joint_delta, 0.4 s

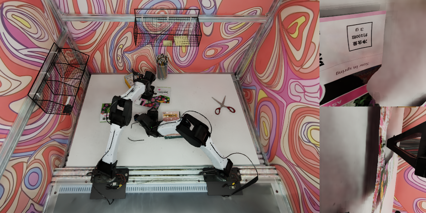R joints 59 134 81 10 54 -54, 391 72 31, 92 -6 -39, 38 -2 92, 42. L joints -22 141 120 -47 0 -90, 526 98 17, 34 -13 -93, 87 -33 37, 0. Camera -192 39 985, 54 -1 -84, -1 -100 0

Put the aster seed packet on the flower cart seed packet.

R495501495493488496501 L500504494505501503500
